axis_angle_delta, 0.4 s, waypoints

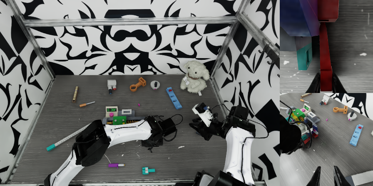R 244 -293 196, 56 58 -59, 73 -69 2, 21. L 230 -109 24, 23 0 -97, 3 -100 1, 16. Camera -130 -47 861, 64 -1 -77, -1 -100 0

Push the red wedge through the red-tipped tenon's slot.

right position: 0.1 -0.1 0.0; rotation: -0.83 0.21 -0.52 0.4; gripper: 2.1
left position: -0.1 0.1 -0.3; rotation: 0.40 0.58 -0.71 0.7; gripper: 0.1
